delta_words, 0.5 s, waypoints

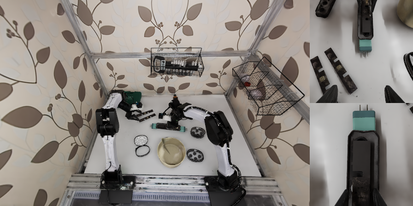R 68 834 514, -42 90 5, 14 1 99, 31. L -149 768 562, 68 73 -11, -15 -1 -99, 65. Camera 887, -3 75 66, 100 4 0

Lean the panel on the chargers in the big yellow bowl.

R right 45 up 33 away 46 tipaway 1 cw 4 close 1 L right 21 down 6 near 2 tipaway 1 open 1
